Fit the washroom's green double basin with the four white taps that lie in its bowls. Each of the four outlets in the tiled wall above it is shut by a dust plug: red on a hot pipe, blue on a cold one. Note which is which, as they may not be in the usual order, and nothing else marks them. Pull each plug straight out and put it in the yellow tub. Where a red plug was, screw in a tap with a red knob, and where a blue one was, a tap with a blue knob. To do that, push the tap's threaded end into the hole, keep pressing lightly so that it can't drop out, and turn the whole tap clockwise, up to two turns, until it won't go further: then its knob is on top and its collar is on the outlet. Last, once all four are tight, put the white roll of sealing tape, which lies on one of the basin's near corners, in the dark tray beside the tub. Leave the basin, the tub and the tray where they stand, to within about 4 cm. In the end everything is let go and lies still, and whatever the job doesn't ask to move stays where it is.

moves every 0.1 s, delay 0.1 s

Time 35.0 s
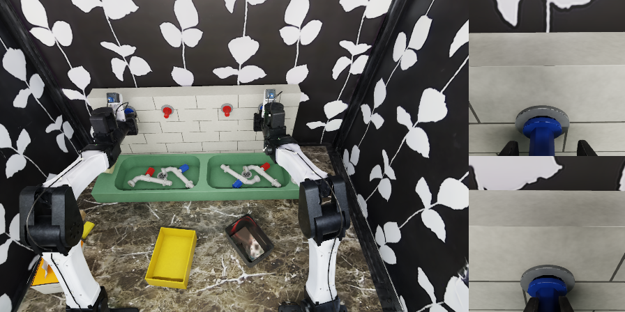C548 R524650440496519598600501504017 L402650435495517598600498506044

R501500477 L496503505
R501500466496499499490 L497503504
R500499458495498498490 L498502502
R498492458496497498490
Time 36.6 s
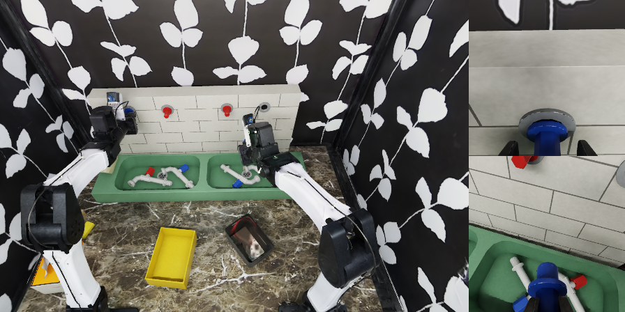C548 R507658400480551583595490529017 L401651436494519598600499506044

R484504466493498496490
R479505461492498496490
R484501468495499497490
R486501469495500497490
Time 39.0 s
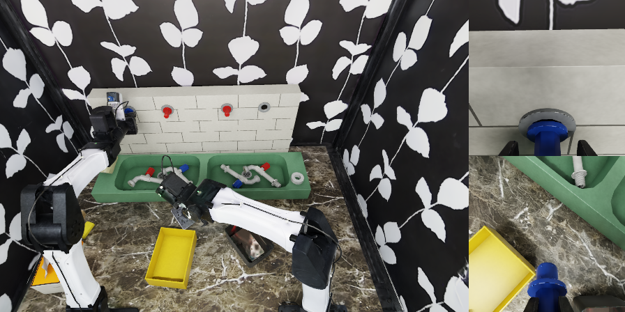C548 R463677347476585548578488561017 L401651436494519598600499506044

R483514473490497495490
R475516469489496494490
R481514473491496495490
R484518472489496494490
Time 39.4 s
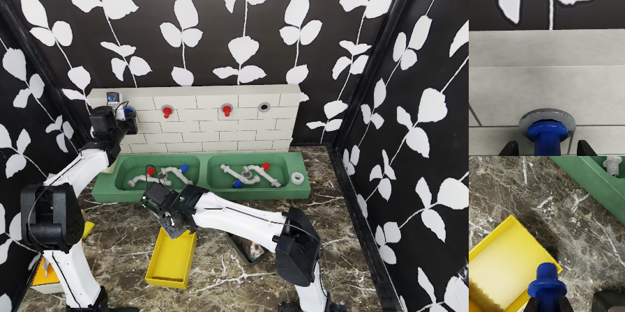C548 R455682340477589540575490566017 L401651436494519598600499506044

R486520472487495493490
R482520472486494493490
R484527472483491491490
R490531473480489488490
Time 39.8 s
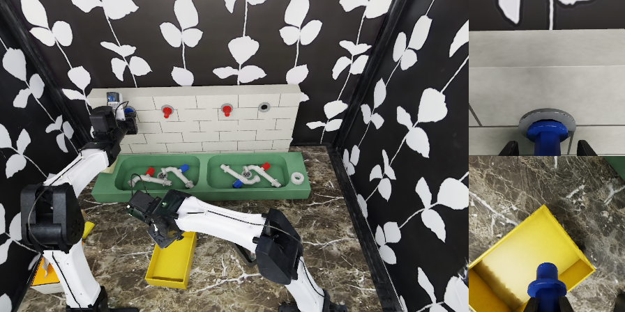C548 R448688333480594528570494571017 L401651436494519598600499506044

R498535480484491490490
R505535485490494493490
R510531488494496495490
R506525493497498497490
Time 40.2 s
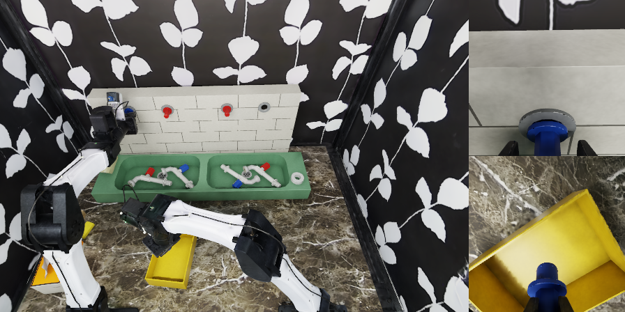C548 R446699328486598514564498576017 L401651436494519598600499506044

R501517497
R500514498
R502515497
R503513497
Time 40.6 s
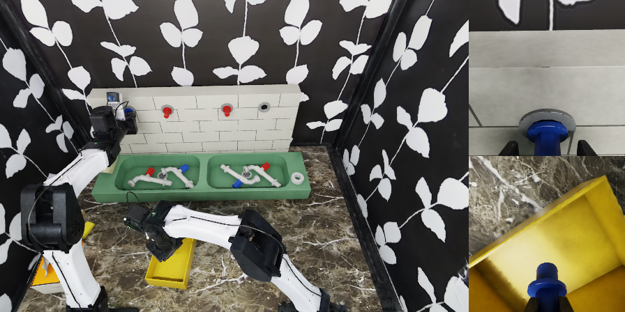C548 R447705327487598513564499577017 L401651436494519598600499506044

R503512498
R503510498
R504511497
R504512497
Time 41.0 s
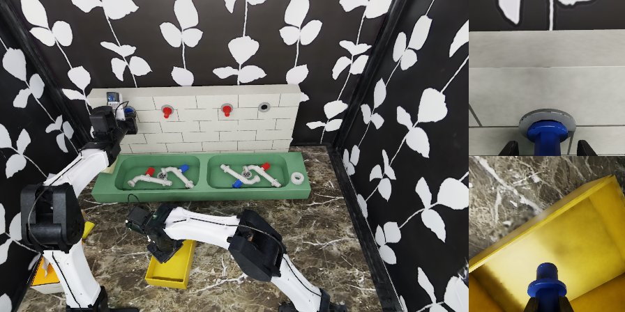C548 R446707327486598513564499577017 L401651436494519598600499506044

R505511497
R505508497
R505507497
R506507496499499497490
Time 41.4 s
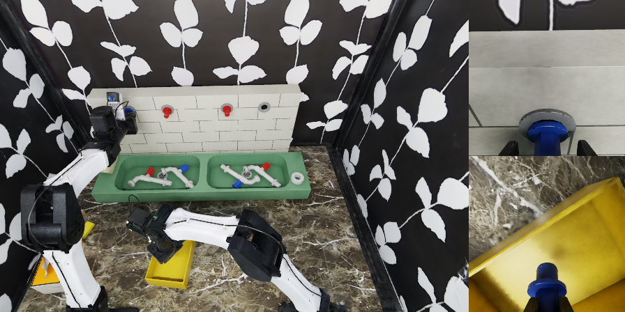C548 R446708327485598513564499577017 L401651436494519598600499506044

R506507496499499497490
R507507496499499497490
R506505497499499497490
R504503498
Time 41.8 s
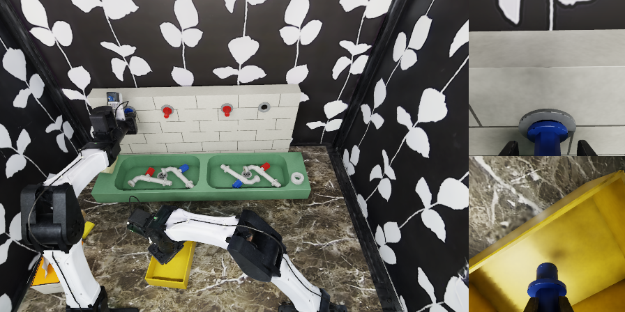C548 R447709327486598513563499577017 L401651436494519598600499506044

R502501499
R502501499
R502501499
R502501499
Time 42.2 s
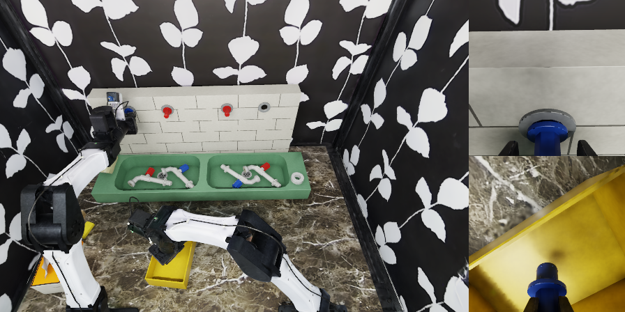C548 R447710327487598513563498578017 L401651436494519598600499506044

hold
hold
hold
hold
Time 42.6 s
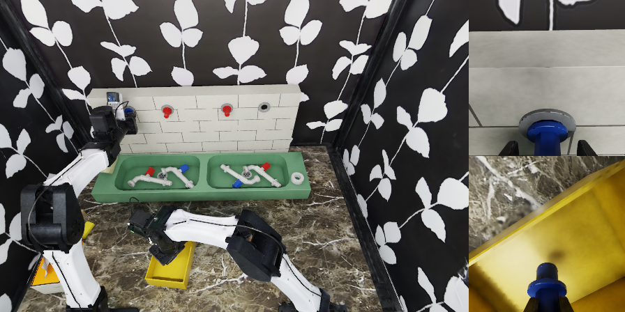C548 R448710327488598512563498578017 L401651436494519598600499506044

hold
R499499500500500501518 L500500500500500500460
R499499500500500500518 L500500500500500500460
R499499500500500500515 L500500500500500500477
L500500500500500500483
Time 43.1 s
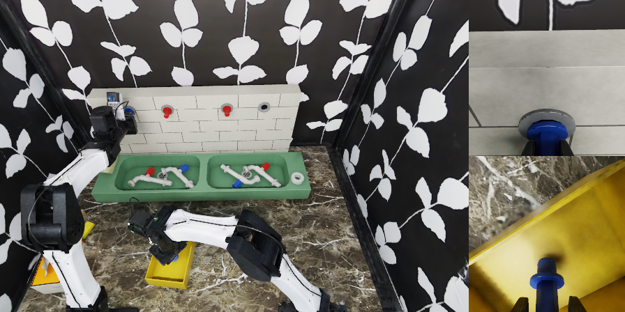C548 R448710327488598512563498578033 L401651436494519598600499506018

L500500500500500500484
R498499501 L500500500500500500483
R499499501
R499499501
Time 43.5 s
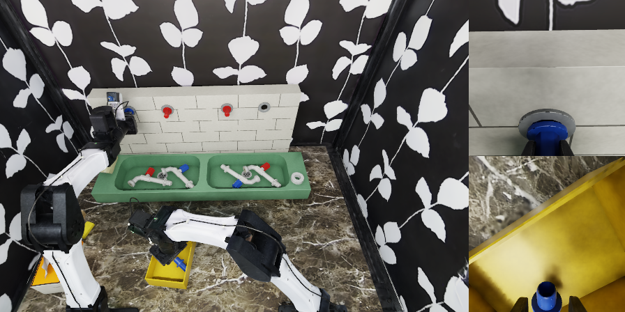C548 R448710327488599512563498578033 L401651436494519598600499506018

R499483500
R500468500501501501500
R501456499
R504466498
R510466502506505502500 L500500498
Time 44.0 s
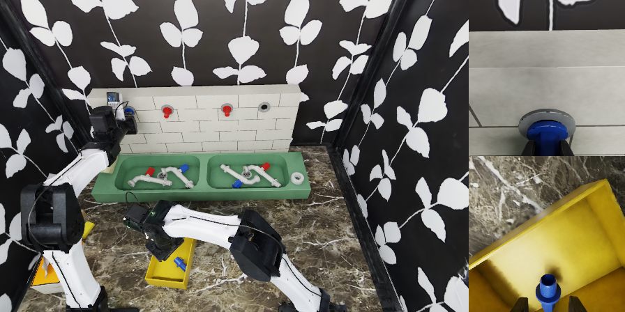C548 R446703327486598513563499578033 L401651436494519598600499506018

R514465507512510505500 L500500496
R519458518517513508511 L501500494
R519451527521514511511 L501501492
R514454530520512512506 L500501491
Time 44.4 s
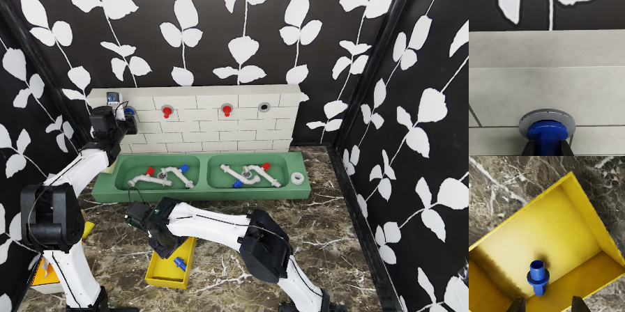C548 R450696329486597520568494573041 L401651436494519598600499506018

R515460535519512511500 L501501489
R518465540518512510500 L501500486
R521466544518512509500 L501500484
R516469535515510508500 L501500484
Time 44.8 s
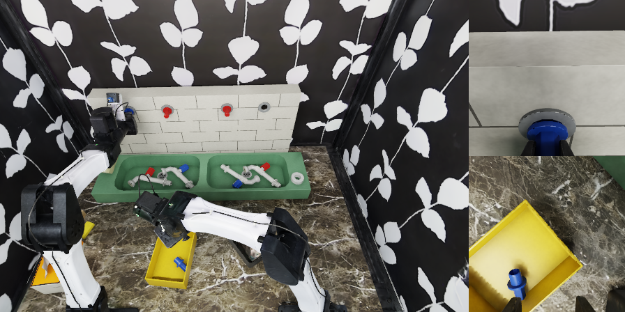C548 R454688338482592535574489566044 L401651436494517598600499506018

R515467534515509509500 L501501481
R516467535515508509500 L501501477497501500490
R521466539516508509500 L501501473496501500490
R517468534514507508500 L501501473495501500490
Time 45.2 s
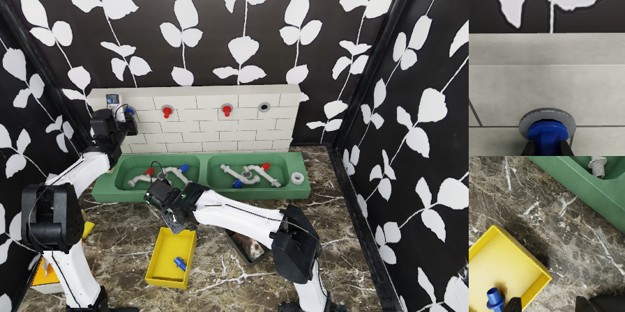C548 R459683348480587546580488558044 L401651436494513599600498506018

R517467535515507507500 L501501460491501501490
R517467536515506507500 L502502448488502502490
R520467539516507508500 L503503435486503502490
R518469533514506507500 L504502433486503502490
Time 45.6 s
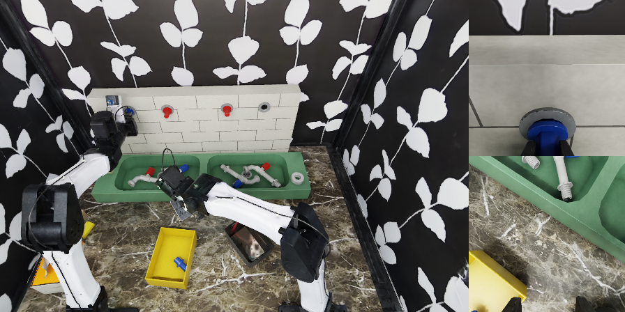C548 R463678358479581554584486552044 L401651436494512599600498506018

R518467534515506507500 L508505420483505504490
R511472523512504506500 L508507430486505504490
R513471527513505507500 L512504457488507504490
R518469533514506507500 L516521465484508504490
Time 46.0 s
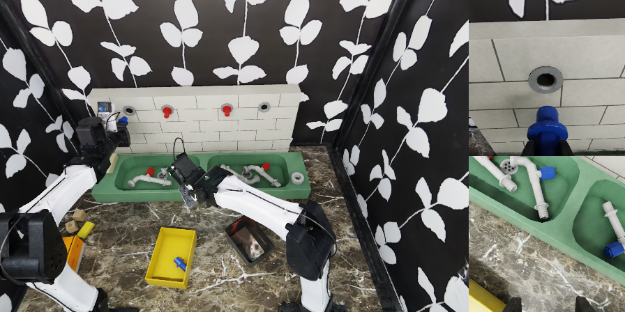C548 R467674367479576561587486547044 L402647417496521598600500504018

R517470530513506507500 L515528467483508504490
R519467533514507507500 L518522460484508504490
R518466534515507508500 L522516456486509504490
R520464538517507508500 L527518450485510505490
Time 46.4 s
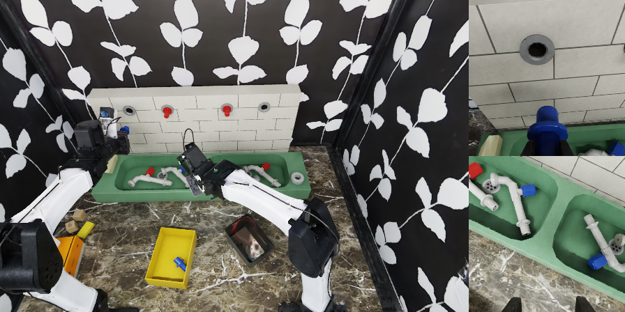C548 R472671377480572567590486542044 L404652410500534594600503499018

R518466533515506507500 L524517457487508504490
R518466534516506507500 L523520457487508504490
R518465535516507508500 L522524456487507504490
R519464540518508509500 L524527451485507505490
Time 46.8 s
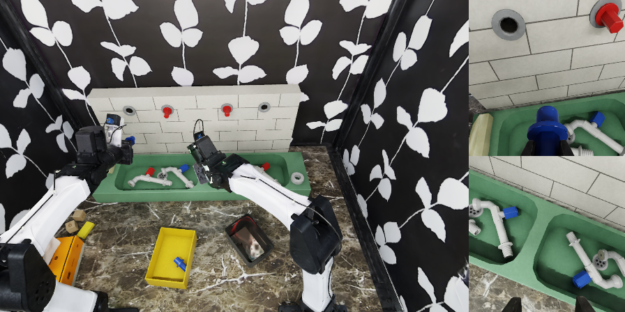C548 R477667387481565574592486536044 L412655399506542590600505491018

R517468534516507508500 L520521459488506504490
R515469535516507507500 L518519459489505504490
R514472537516507507500 L517523458488505505490
R516472543517508508500 L520527452486505506490
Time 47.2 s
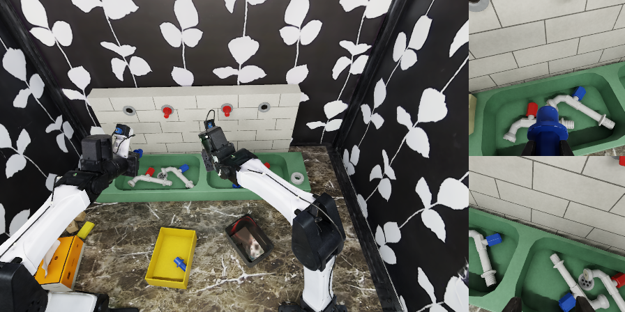C548 R482661397482556581595488529044 L419659389511551585599505484018

R514475538516508507500 L515522460488504505490
R512472538517508508500 L514523459488503505490
R510469538519509508500 L513525458488503504490
R511467543520510509500 L518529452487504504490
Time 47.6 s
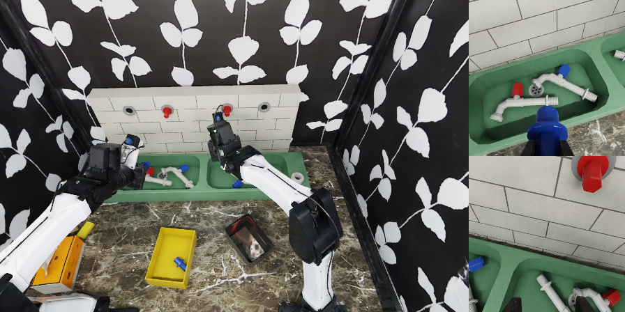C548 R486660408486548586597490522044 L426663379515559580597507477018

R511470536518509508500 L513524459489502504490
R511472533518509508500 L511524460488501504490
R509472530519510509500 L511525460488501505490
R507471532521511510500 L514529455486502505490
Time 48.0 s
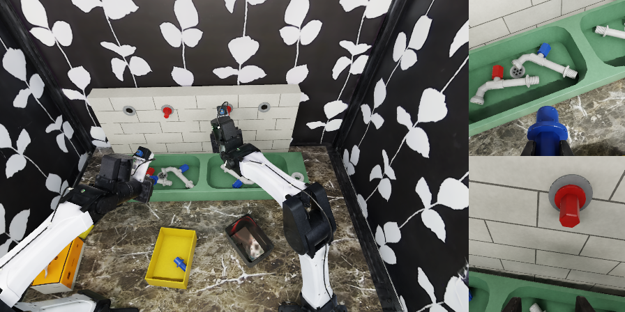C548 R488658418490538592599493514044 L434668369518565573595507470018

R507473527519510509500 L509526461488502505490
R507474526515507507500 L507526461488501505490
R506473527512505506500 L508528460487502505490
R505472530511504506500 L512531455486503506490
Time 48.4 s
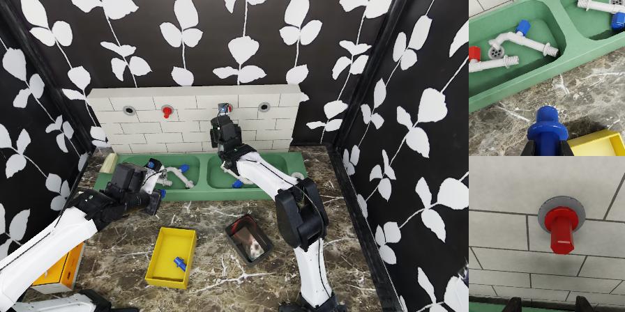C548 R488657426494529595600496508044 L440673360520573566593506465018

R505477524509503505500 L507527462488502505490
R503484518506502503500 L505530464487502506490
R501488515505501503500 L505533464486503507490
R500488516505501502500 L509538460483505508490
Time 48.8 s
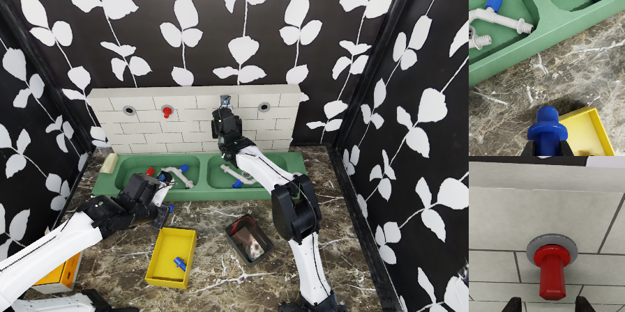C548 R489653434496524597600498505044 L447679351522579557591504459018

R501490512504501502500 L503533467486503508490
R502492510503501501500 L500538470483504509490
R502493508 L499542471480507509490
R502492506503500502500 L499537474481507508490
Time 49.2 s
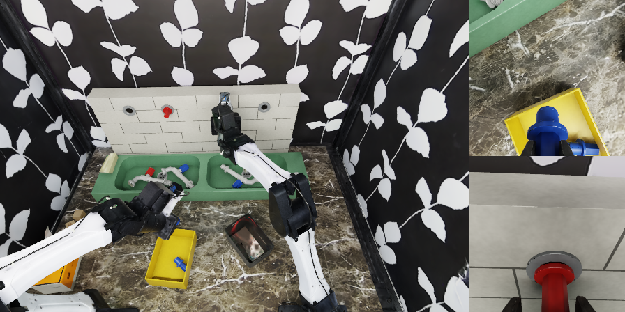C548 R488653437496523597600498504044 L451687344521586546589503454018

R502492504503500502500 L496539477486506506490
R502492503503500502500 L494535481492504504490
R502492503503500502500 L493536484495503503490
R502492503503500502500 L495531488496502502490
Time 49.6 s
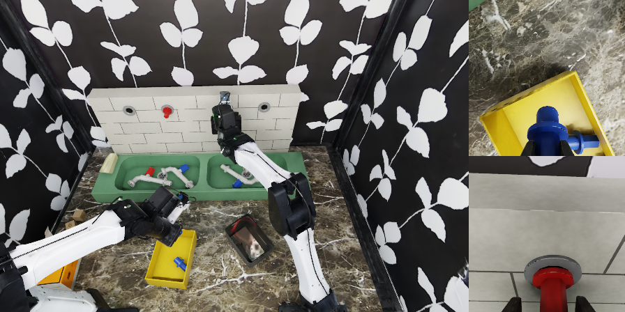C548 R488653438496523597600498504044 L451698340519592535587501451018

R502491503503500502500 L497525491498502501490
R501491502503501502500 L497521492498502501490
R500492502503501502500 L496519492498502502490
R499494501 L496518491498502502490
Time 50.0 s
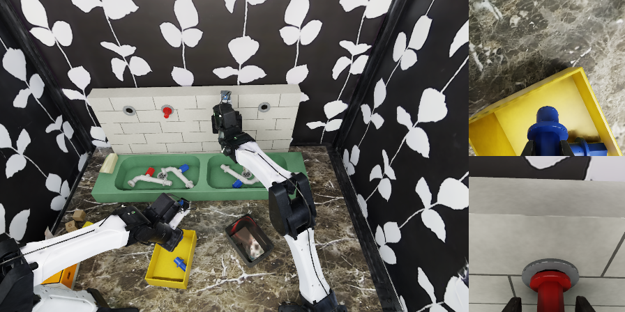C548 R489652438496523597600499505044 L452704340520592535587500450018

R499497501 L495517490497502503490
L494516490497502503490
L494516490497502503490
L493517489497502503490
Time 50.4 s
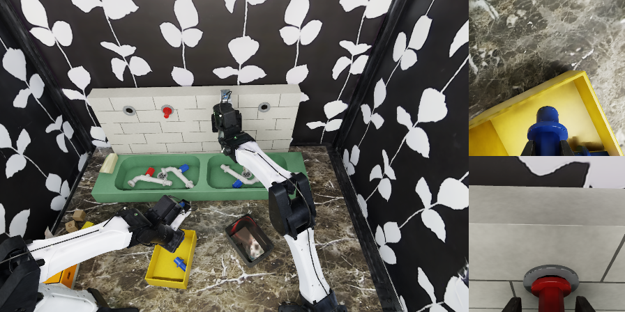C548 R489651439496521598600500505044 L452707340520591535587500450018

L493514488497502503490
L493511489497502503490
L494509489497502503490
L493509489497502503490
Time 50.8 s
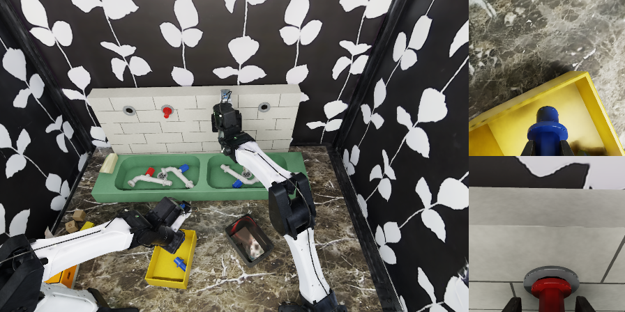C548 R489651439496521598600500505044 L452708340520591535587500450018

L492509488496502504490
L492509488496502504490
L493508489496502504490
L494506491497502503490
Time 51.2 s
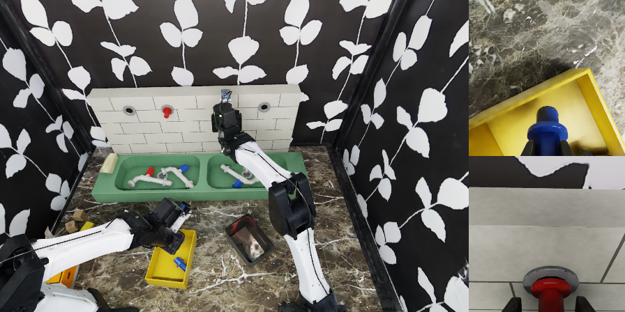C548 R489651439496521598600500504044 L452710340520592535587500450018

L496503493498501502490
L498501496
L500499498
hold
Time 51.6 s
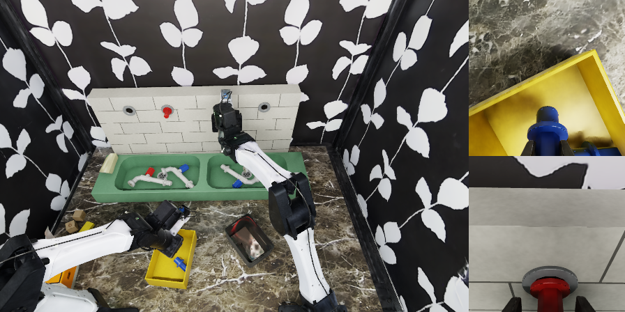C548 R489651439496521598600500504044 L450711337518593532586501449018

L501498501
L501498501
L501498501
L501498501
L501498501
L501498501
L501498501
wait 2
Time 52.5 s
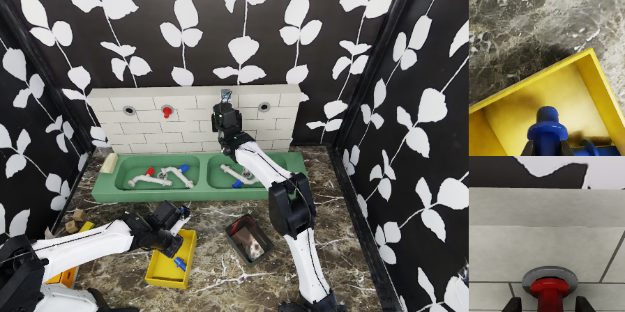C548 R489651439496521598600500504044 L450711337518593532586501449018

hold
R500500499500499499460 L500499501500500500518
R500500500500499499460 L500499501500500500518
R500500500500499499477 L500500501500500500515
R498500499500499500484
